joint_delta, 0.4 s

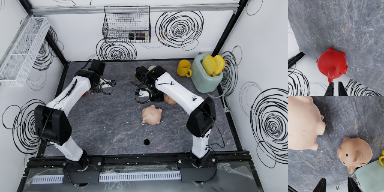R joints 39 109 104 -85 19 -41, 310 -118 187, 20 -25 -95, 96 -12 23, 32. L joints -17 100 84 -53 -26 68, 402 260 174, 43 32 -85, -87 -9 -48, 9. Camera -109 -23 915, 51 -1 -86, -3 -100 0

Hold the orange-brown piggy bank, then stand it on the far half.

R458578582481572518501 L495431447560591514499
